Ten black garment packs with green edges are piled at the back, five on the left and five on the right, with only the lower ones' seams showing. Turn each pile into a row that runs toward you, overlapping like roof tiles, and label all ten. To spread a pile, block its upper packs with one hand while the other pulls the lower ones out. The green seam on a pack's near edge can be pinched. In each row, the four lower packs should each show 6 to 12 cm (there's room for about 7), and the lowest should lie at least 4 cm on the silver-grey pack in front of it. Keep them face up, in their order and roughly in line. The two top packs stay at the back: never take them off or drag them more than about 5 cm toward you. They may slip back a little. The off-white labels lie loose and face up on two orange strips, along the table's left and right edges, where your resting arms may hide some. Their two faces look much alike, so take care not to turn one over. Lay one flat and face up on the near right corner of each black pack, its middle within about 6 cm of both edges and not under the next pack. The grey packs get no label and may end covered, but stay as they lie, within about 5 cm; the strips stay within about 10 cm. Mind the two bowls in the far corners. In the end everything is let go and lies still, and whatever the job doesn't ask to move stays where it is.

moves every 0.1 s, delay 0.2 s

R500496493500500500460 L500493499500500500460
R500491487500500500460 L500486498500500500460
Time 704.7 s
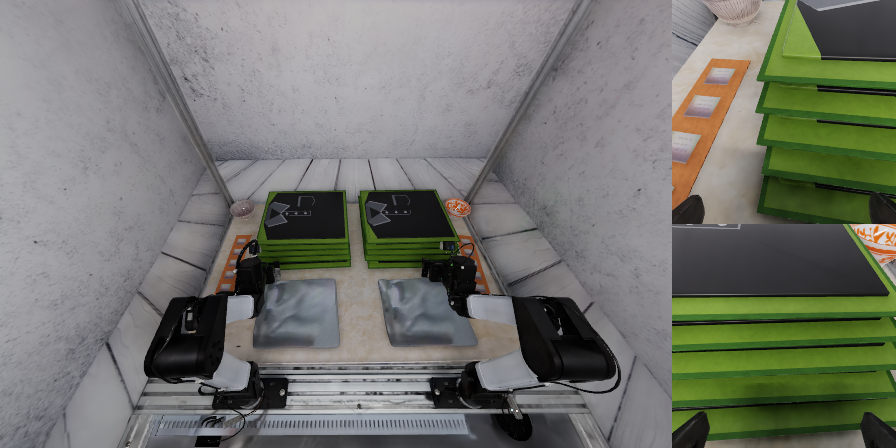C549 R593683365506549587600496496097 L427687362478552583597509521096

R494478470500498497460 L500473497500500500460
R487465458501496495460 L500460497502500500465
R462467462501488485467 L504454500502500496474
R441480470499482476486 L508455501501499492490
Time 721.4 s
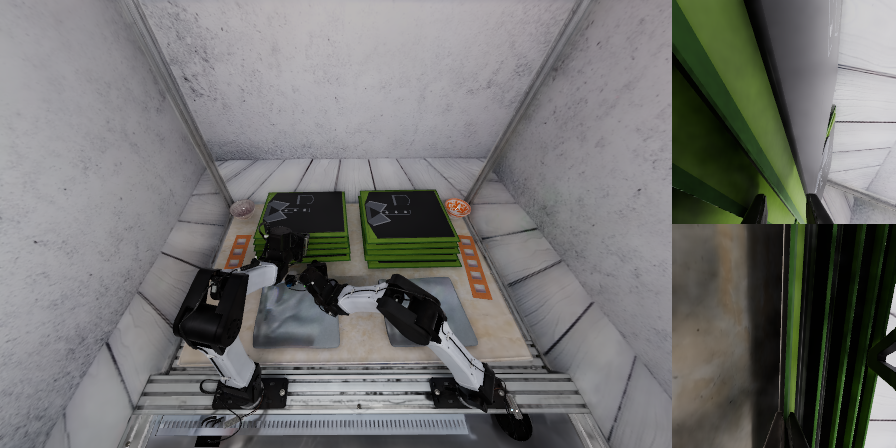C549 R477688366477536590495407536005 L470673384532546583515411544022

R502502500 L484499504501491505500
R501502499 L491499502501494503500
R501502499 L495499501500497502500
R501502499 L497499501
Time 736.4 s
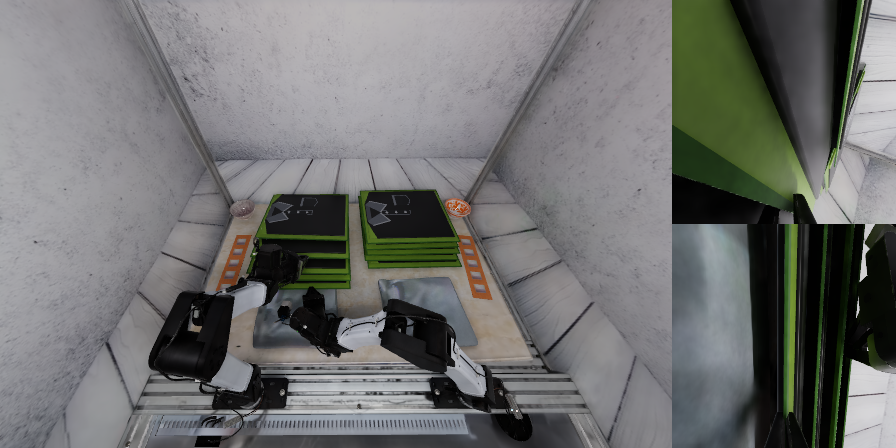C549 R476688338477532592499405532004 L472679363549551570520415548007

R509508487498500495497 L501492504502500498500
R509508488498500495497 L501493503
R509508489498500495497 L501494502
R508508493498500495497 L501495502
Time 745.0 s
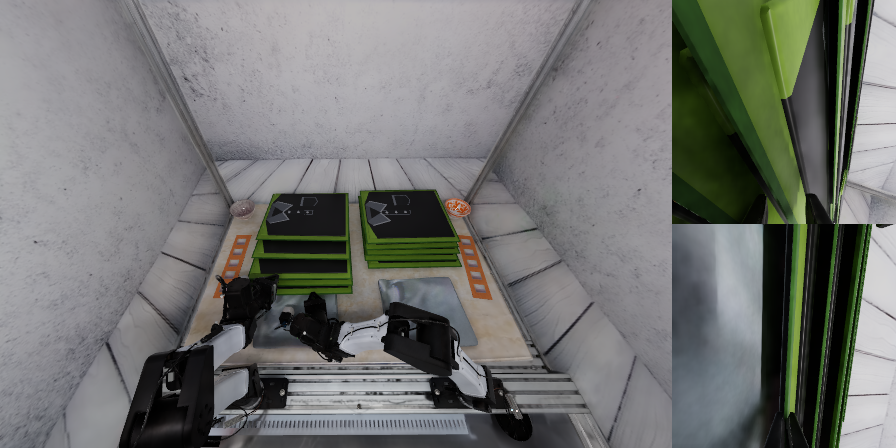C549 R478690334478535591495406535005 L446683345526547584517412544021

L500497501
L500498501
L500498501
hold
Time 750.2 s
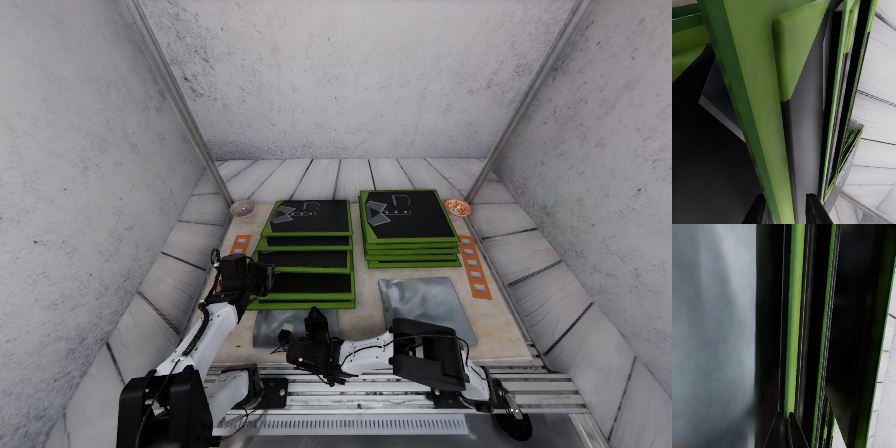C549 R479689321478534592496406534004 L445672348525568569510427568021

L513493458502512499500
L524510447514517494500
L533530439520522490500
L538531447524524488500
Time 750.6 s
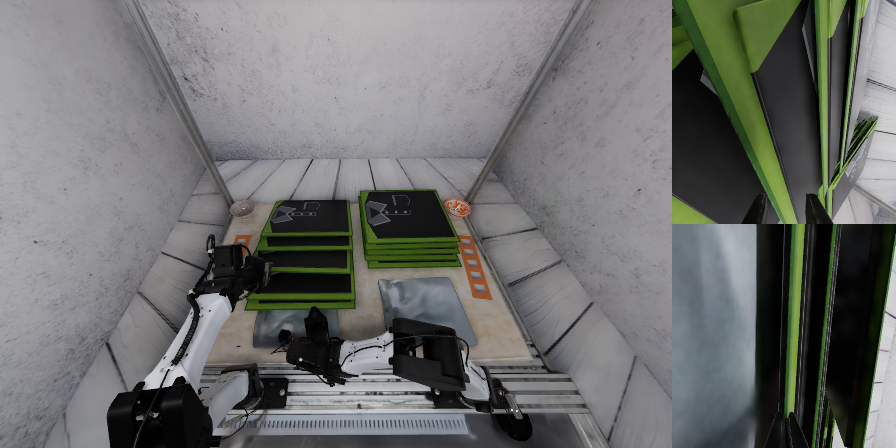C549 R479689321478534592496406534004 L446666343528569567516428568021

L533514467524521490500
L526501480522518492500
L517492492515513496500
L511494496509509498500
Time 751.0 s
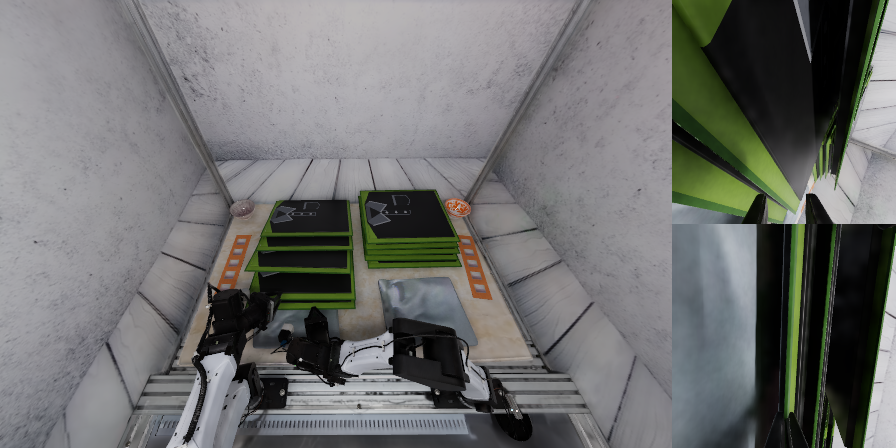C549 R479689321478534591496406534004 L454677325545551573517415549021

L507496497504506499500
L505500496502505499500
L505503495501504499500
L504504495500504499500
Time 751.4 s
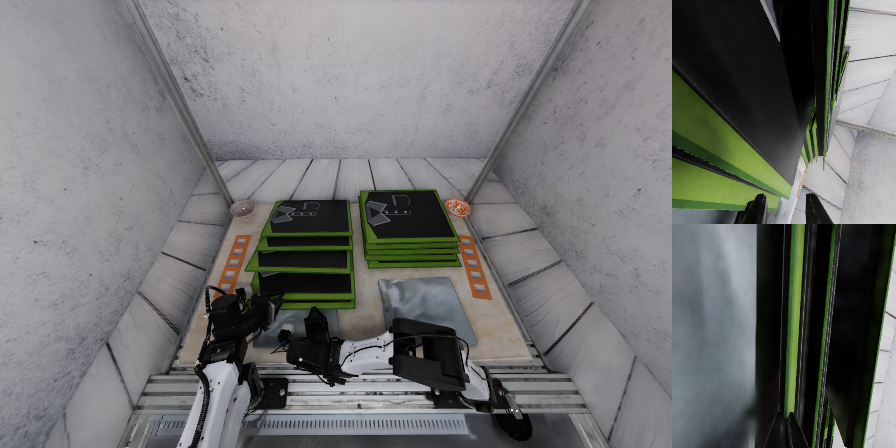C549 R479689321478534591496406534004 L457674325551543575518410539021

L503504496
L501502497
L501502498
L500503498
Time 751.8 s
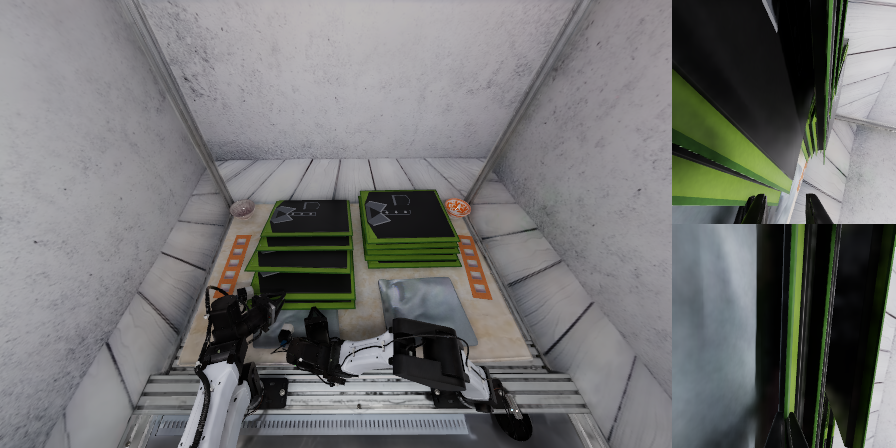C549 R479689321478534591496406534004 L458674324554541574519409537021

L500503499
L500503499
L500503499
hold
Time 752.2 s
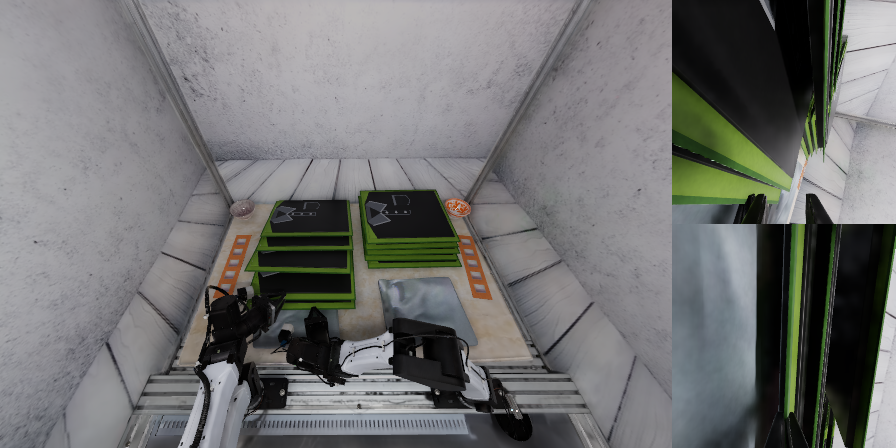C549 R479689321478534591496406534004 L458674324554541573519409537021

hold
hold
hold
hold
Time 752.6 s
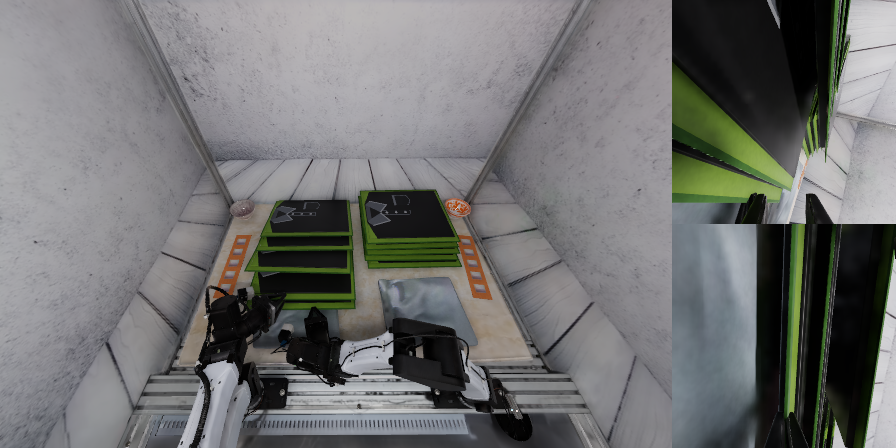C549 R479689321478534591496406534004 L458675324555542573519409538021

L499507501
L499513501
L499519502
L498519504
L497510506505499501500
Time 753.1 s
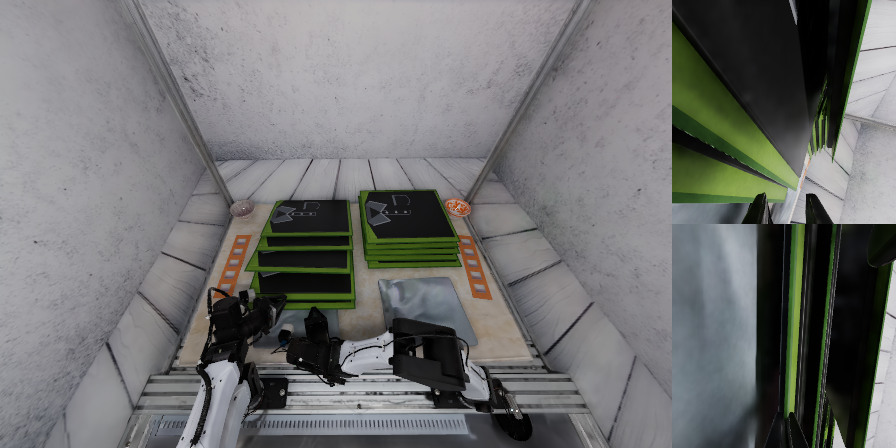C549 R479689321478534591496406534004 L458679323555544571518411541021

L497503508507499502500
L496493510509499502500
L497492509507499502500
L497492507506500501500
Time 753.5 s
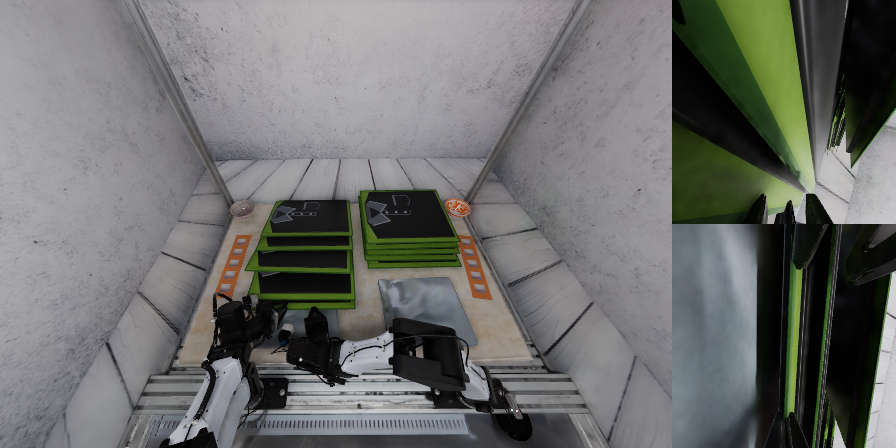C549 R479689321478534591496406534004 L458686322555545570517411543021

L498492506505500501500
L498492506505500501500
L498492505505500501500
L499493504504500501500
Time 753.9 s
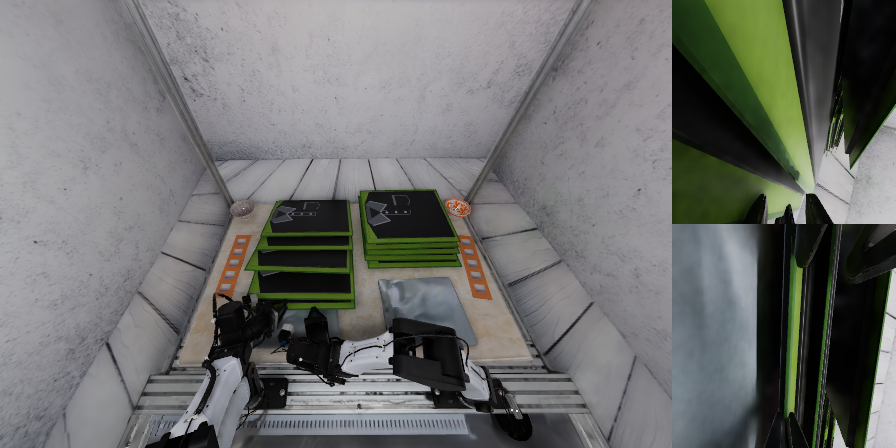C549 R479689321478534591496406534004 L458686323555544571517411542021

L499496502
L500498501
hold
hold
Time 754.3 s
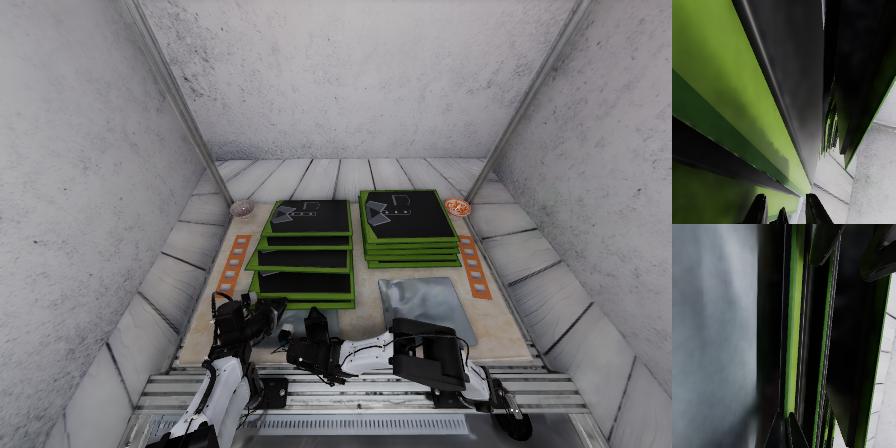C549 R479689321478534591496406534004 L457684324554542573518409539021

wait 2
L495501503500497502500
L489502506500494505500
L482503509501490508500
L477504512501486510500
L478503511501487509500
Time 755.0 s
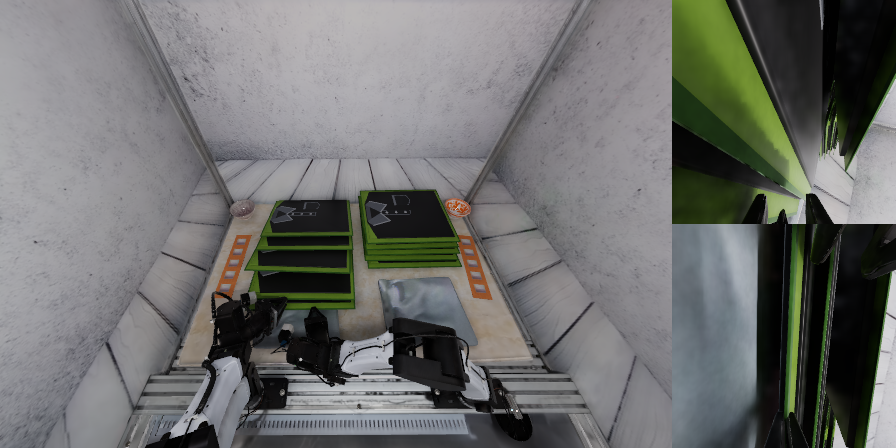C549 R479689321478534591496406534004 L457684325553542574519410539021

L481503509501489507500
L487502506500493505500
L491501504500495504500
L493501503500496503500
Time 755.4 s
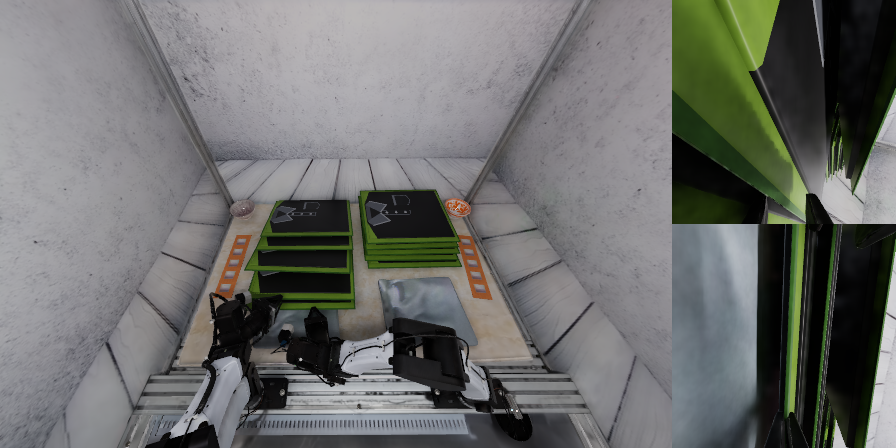C549 R479689321478534591496406534004 L452685327542545579521411540021

L494500503500497502500
L495501502500497502500
L496500502500497502500
L496500502
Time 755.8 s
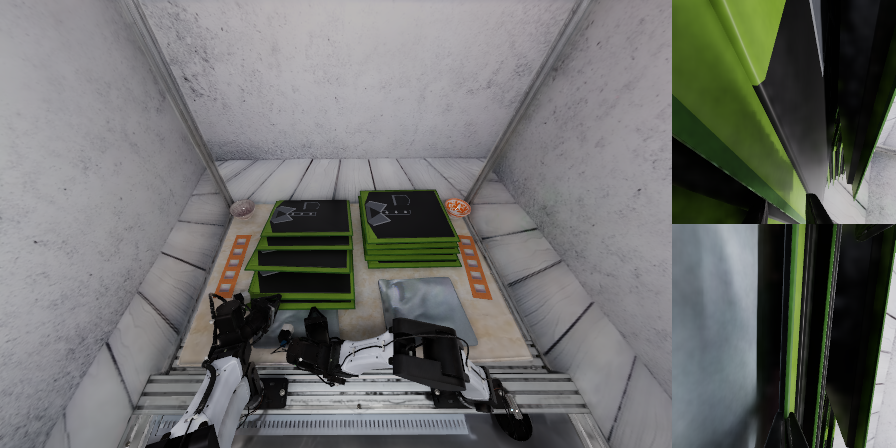C549 R479689321478534591496406534004 L451685327540546579521411540021

L498501501
L499502500
hold
hold
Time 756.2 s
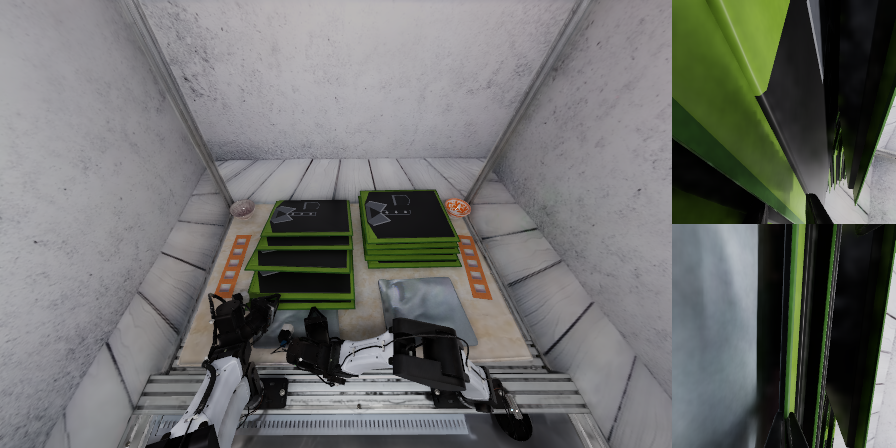C549 R479689321478534591496406534004 L450685328539546580522411540021

hold
hold
hold
L501501499499501499485
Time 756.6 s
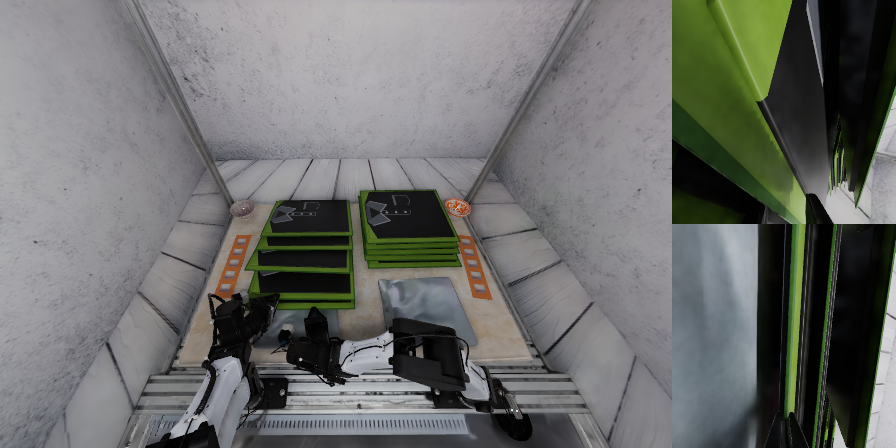C549 R479689321478535591496406535004 L450685328537546581522411540021

L501501499499501499485
L501500500500501499493
L502498500
L502498500
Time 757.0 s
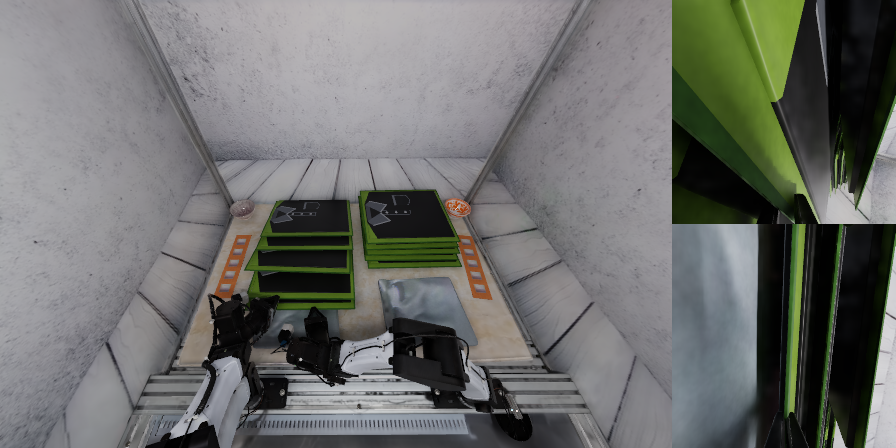C549 R479689321478535591496406535004 L449686328537547580521412541008

L501498500
L500494501499500498500
L500489501497499496500
L500486500495498493500
L499485500493497492500
R500499497 L499491499494498493500
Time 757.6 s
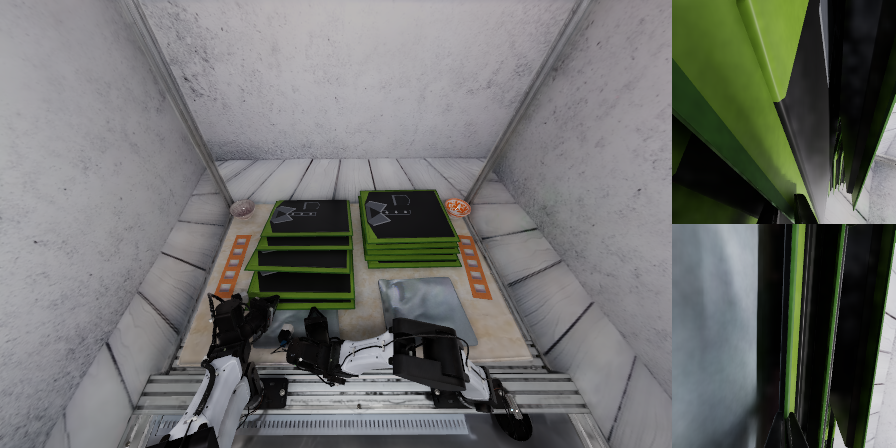C549 R479689321478535591496406535004 L449685328537548580519412543008

R500499494 L499497498494498495500
R500498487499500500496 L499501498494498497500
R500498480 L499501499494498497500
R501497474499499500496 L499501499493498498500
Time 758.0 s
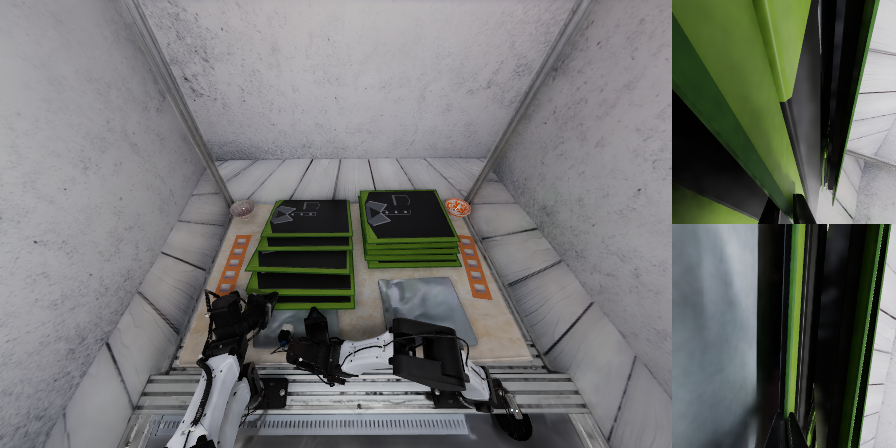C549 R479689321478535591496406535004 L449680329539548579515412546007

R502498468 L499500500494498498500
R502497469498498500496 L499500500495498499500
R502496473 L498501501495498499500
R502496480 L498502500496498500500
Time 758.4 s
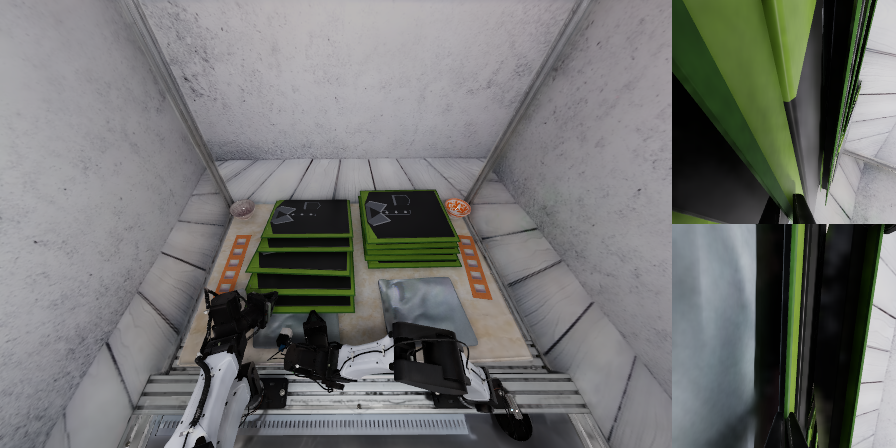C549 R479689316478534591497406534004 L449679329539550577514414549006

R502496484 L498502501497498500500
R502496488 L498501500
R502495489 L498500501
R502496489 L497500501
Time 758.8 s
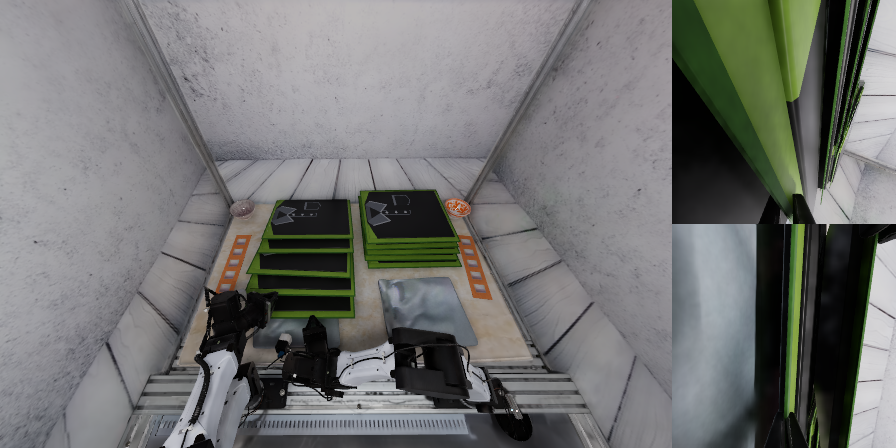C549 R479689314478534591497406535004 L449680329539551576513415551006

R502495489 L498500501
R502496491 L498500501
R501498494 L498499501
R501500497 L499499501
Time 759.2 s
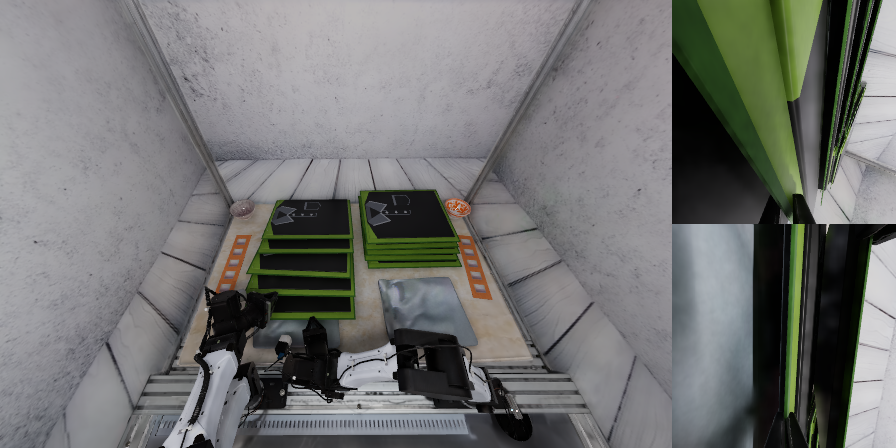C549 R479688312478535591497407536004 L449680328539552576513415552006

L499498501
L499498501
L500498501
L500498501
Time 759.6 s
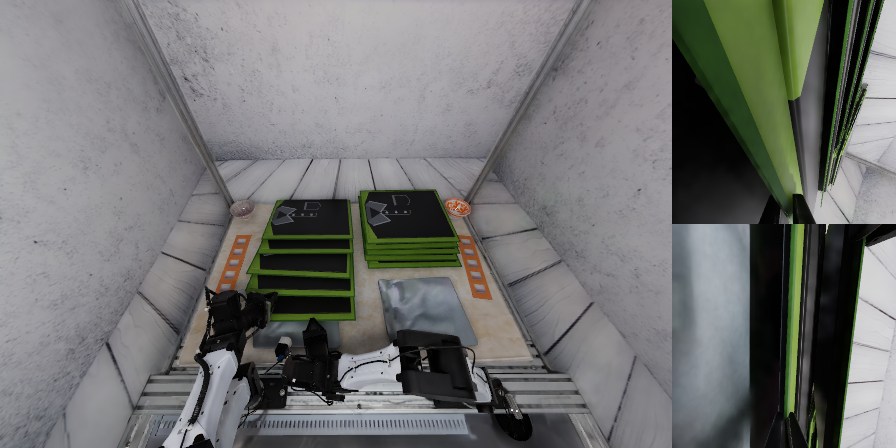C549 R479687311477536590497407536004 L449680328538553576513416553006

L500498501
L500498501
L500498501
L500498501
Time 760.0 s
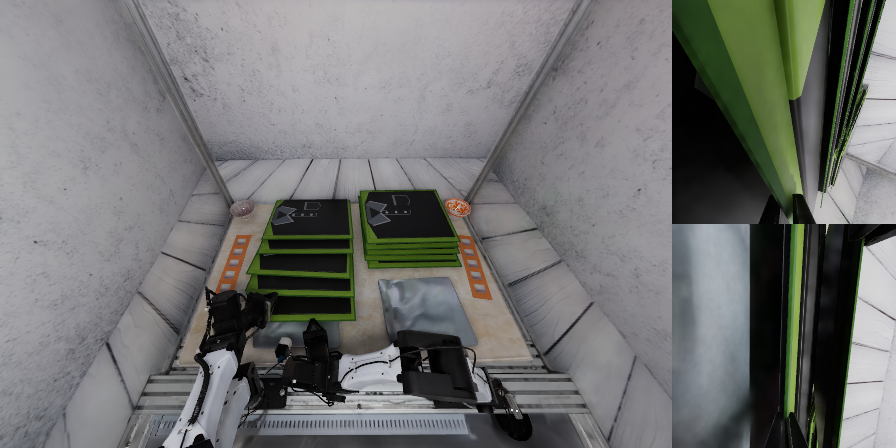C549 R479687311477536590496407536004 L449680328538553576512416553006

L499499501
L500499501
hold
L500498501
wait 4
R499502501496499497518 L500498501496501502510
R499503500491499495518 L500497500492502504510
R501500497482499492514 L501492495484504508506
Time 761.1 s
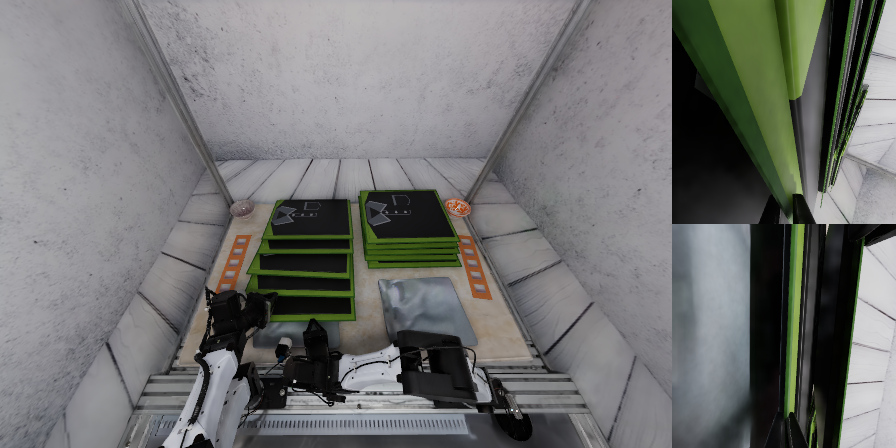C549 R479688310476537590495407537006 L449680328538553575512416553008

R502493496476501492500 L501492487478505511500
R513487491477500495500 L502480481482505509500
R528485490482499496500 L501472475487504507500
R540476494490497498500 L518473480497513514500
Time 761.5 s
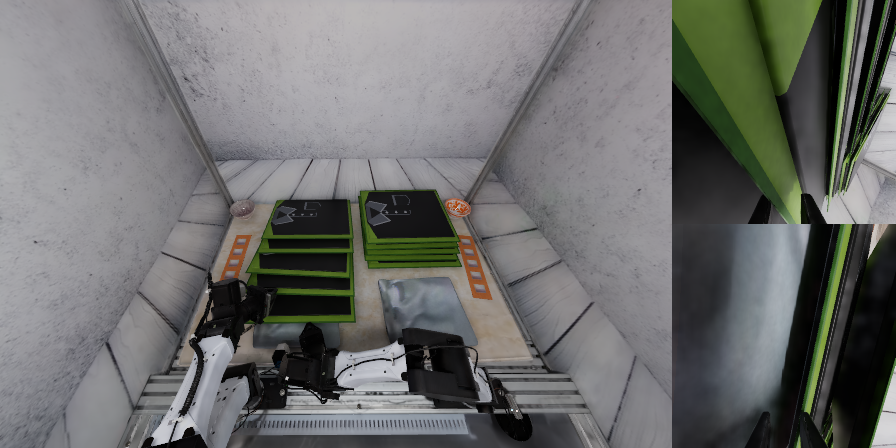C549 R476690306474556578482417553021 L449676329536566566519426564016

R543468500496496499500 L535481485503523523500
R545460516497504509500 L551501490505532532500
R545454529496513519500 L548508497510533538500
R550459545491526531500 L544508506515532542500
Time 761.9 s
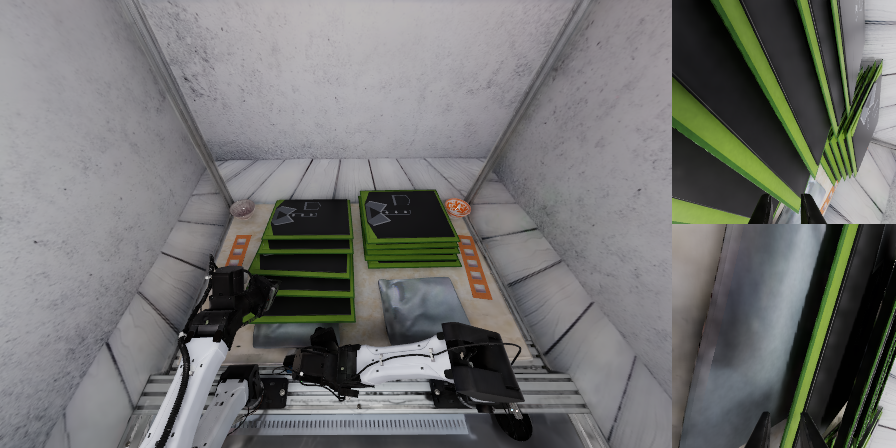C549 R488682301468569565474427564021 L461661327539566564546426549016

R551464552488535541500 L541502513520533543500
R551469555484540547500 L541496518524534543500
R549470555483542551500 L542494519526535543500
R547468554482543553500 L544495519527536543500
